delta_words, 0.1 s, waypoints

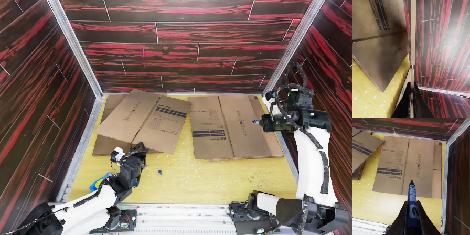R 357 582 418, -9 82 56, 99 0 15, 18. L -167 715 391, 4 22 97, 10 -97 22, 6. Camera 874, 0 79 61, 100 1 0

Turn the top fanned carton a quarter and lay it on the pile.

R right 0 tipaway 0 close 18 L left 24 up 29 away 20 tipaway 5 ccw 11 tipright 4 close 6
